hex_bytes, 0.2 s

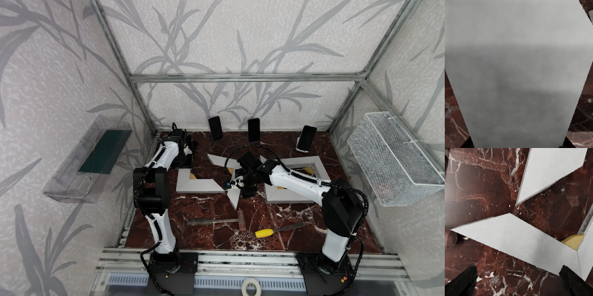R 60 788 388, -38 91 17, -23 -27 93, 83. L -215 804 507, 2 99 15, 100 -2 -1, 59. Camera 892, -2 79 62, 100 3 0

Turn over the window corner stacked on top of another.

80785C84E8767025741597FE80286E8047FF810854
